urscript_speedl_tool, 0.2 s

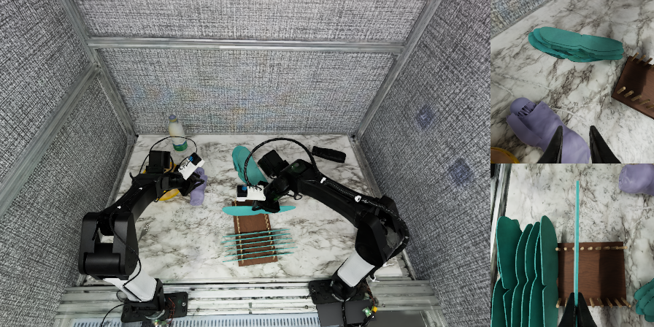R 53 747 384, -50 87 -7, -10 3 99, 2. L -158 760 507, 62 62 47, 62 -2 -79, 25. Camera 896, 2 79 61, 100 -3 0

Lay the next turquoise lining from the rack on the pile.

speedl(in_tool([0.002, 0.243, -0.014, 0.04, 0.13, 0.98]), a=5) # right
rq_move(255) # right
speedl(in_tool([0.000, 0.000, 0.000, 0.00, 0.00, 0.00]), a=5) # left
rq_move(185) # left
